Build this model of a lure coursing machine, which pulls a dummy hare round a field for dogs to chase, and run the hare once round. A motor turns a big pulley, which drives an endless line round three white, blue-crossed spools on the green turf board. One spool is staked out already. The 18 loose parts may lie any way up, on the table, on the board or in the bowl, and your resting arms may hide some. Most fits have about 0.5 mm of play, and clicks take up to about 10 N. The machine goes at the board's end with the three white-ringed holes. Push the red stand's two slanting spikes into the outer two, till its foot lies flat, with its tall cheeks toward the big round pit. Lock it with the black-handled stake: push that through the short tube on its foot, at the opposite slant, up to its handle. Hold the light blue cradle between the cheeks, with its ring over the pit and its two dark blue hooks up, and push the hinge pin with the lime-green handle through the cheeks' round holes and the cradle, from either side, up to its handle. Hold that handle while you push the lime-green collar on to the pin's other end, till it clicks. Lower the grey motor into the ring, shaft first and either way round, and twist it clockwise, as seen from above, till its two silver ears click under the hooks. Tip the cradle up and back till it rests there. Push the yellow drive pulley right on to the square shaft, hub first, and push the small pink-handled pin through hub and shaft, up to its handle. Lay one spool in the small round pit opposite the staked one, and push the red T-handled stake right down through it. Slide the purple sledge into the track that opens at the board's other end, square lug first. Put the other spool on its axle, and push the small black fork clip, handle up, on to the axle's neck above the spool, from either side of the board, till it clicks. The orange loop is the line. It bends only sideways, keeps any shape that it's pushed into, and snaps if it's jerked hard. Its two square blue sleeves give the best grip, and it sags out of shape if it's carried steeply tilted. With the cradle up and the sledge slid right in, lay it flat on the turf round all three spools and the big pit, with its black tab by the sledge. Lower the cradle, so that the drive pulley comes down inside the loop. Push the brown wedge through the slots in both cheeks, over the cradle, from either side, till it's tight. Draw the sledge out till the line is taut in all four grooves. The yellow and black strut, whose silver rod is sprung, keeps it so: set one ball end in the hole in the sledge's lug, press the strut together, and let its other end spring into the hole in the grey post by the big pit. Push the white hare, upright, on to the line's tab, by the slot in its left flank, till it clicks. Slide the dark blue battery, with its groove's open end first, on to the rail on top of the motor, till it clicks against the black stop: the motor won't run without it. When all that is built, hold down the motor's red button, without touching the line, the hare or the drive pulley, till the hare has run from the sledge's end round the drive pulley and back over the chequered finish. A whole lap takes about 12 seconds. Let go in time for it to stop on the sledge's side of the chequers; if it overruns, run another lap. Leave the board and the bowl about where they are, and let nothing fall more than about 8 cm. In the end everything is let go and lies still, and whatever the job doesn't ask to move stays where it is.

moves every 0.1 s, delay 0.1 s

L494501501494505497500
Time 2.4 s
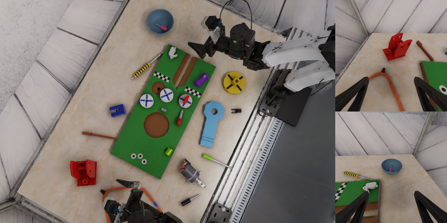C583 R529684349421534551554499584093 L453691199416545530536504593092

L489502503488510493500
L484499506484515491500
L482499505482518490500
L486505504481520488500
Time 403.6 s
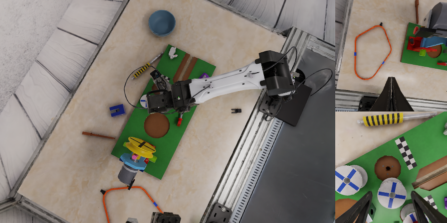C583 R502703292481594529581498558079 L493666190464591520526489596000

R502504503
R501502501
hold
hold
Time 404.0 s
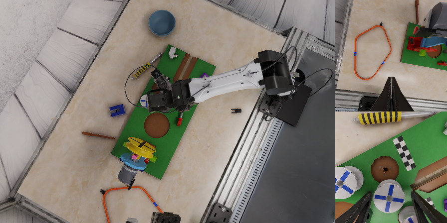C583 R503704293482594529581497558079 L493666190464591520526489596000

hold
R500500500500500500460
R500500500500500500460
R500500500500500500460
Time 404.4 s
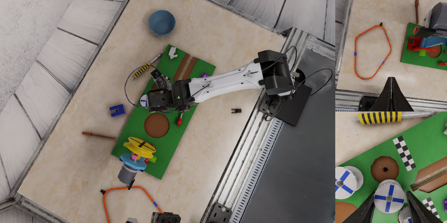C583 R503704293482594529581497559057 L493666190464591520526489596000

R501500500500500500460
R501500500500500500460
R501500500500500500460
hold
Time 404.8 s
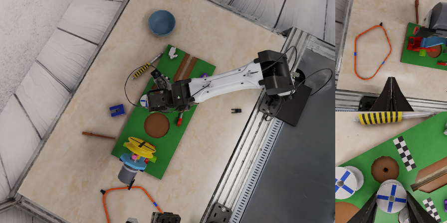C583 R502704293482594529581497559053 L493666190464591520526489596000

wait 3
R501487501500500499490 L500500500497505501500
R500475503 L499500499495509502500
R487470509499501501490 L499500499495508502500
R476468513499502504490 L499500499497506502500
R471474515498502506490 L499500499498503501500
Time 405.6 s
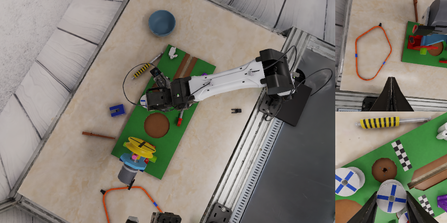C583 R501700294482594529581497558053 L493666190464591520531491595000

R482487510499501503490
R489500506
R491505502499500500490
R488505502
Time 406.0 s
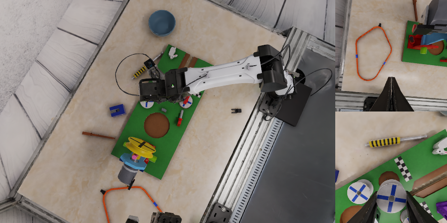C583 R496698299481593530583499556053 L493666190464591520533492594000

R487503502498501503490
R487497502498501504490
R487496500498500504490
R488497499498500504490
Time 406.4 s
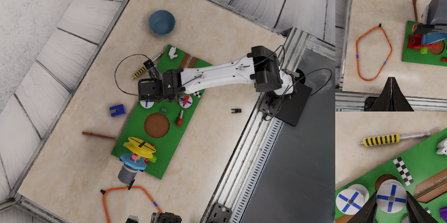C583 R496701300483594530583497555053 L493666189464591520533493594000

R488500499498500504490
R489502499498500503490
R491502499498500503490
R492500498
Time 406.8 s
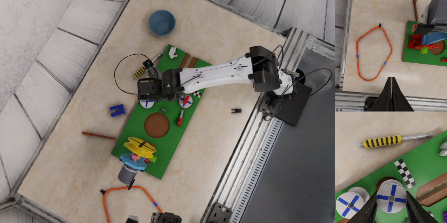C583 R495703301482594530583498555053 L493666189464591520533493594000

R493498497
R494498497
R495498497
R495498497
R495498497
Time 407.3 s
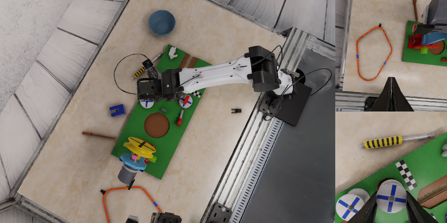C583 R494703301482594530583499555053 L493666189464591520533493594000

R496498498
R496497498
R496496499
R496496500
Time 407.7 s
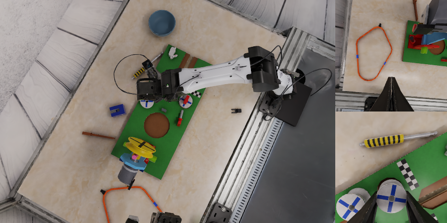C583 R494703300482594529583499555053 L493666189464591519533493594000

R498498500
hold
hold
hold
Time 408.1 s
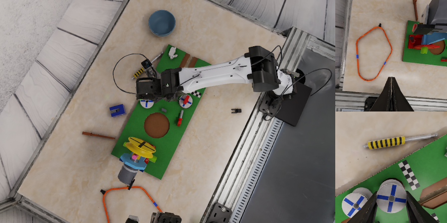C583 R493702300480594528583501555053 L493666189464591519533493594000

R501503500
R501506500501500499490
R502509499
R503512499501500498490
R503510499
R505509499
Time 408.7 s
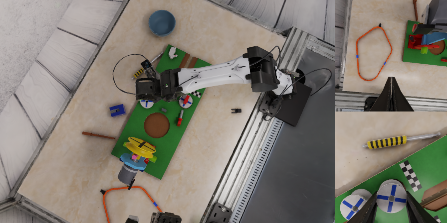C583 R492703300480594528583501555053 L493666189464591519533493594000

R506508499501500497490
R506508499501500497490
R507509499501500496490
R507508499501500496490
R507508499501500496490
R506508500501500497490
R506508499501500497490
R506508500501500497490
R506508501501501497490
R505507501
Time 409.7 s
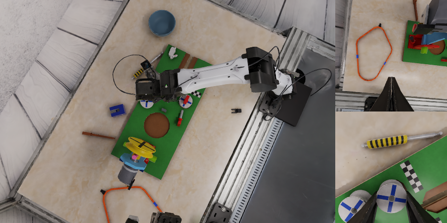C583 R492704300480594529583501555053 L493666189464591519533493594000

R505507501
R505507500
R502504499499500499490
R499500499499500500490
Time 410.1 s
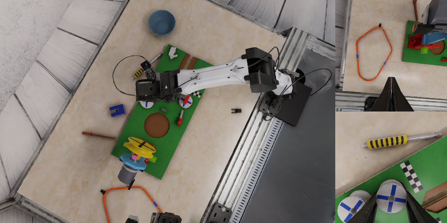C583 R492704300480593530583500555053 L493666189464591519533493594000

R499501500499500500514
R499501499499500500513
R499501499499500500512
R498495499
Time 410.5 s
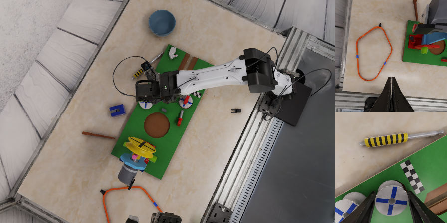C583 R492706300481594530583499555065 L493666189464591519533493594000

R500500500500500500500
hold
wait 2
R500500500500500500460
R500500500500500500460
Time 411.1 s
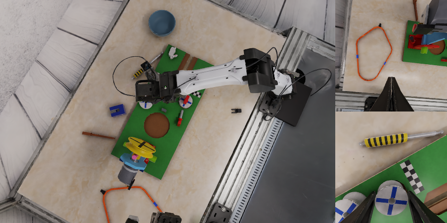C583 R492706300481594530583499555059 L493666189464591519533493594000

R501500500500500500460
R501500500500500500460
R501500500500500500460
hold
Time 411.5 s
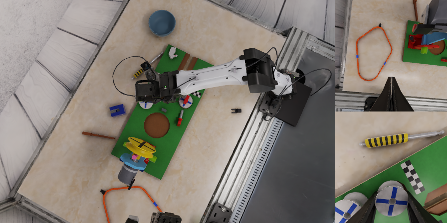C583 R492706300481594530583499555054 L493666189464591519533493594000

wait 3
R504500500500500496490
R507499500500500493490
R508499500500500493490
R507499500500500494490
R506498499500500494490
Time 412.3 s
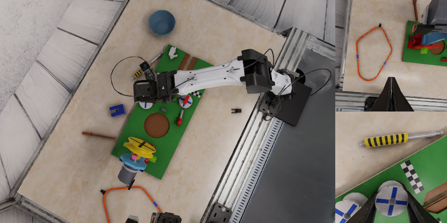C583 R492706300484594530583497555054 L493666189464591519533493594000

R506498499500500494490
R506499499500500495490
R506499500500500497490
R506499500
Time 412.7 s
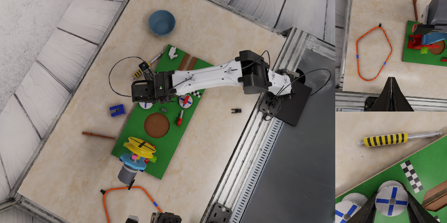C583 R492706300487594530583494555054 L493666189464591519533493594000

R506499500
R506499500
R506499500
R506499500
R506500500
R507502500
R508504500
R509505501
R509505501
R509505500
R509505500500500497490
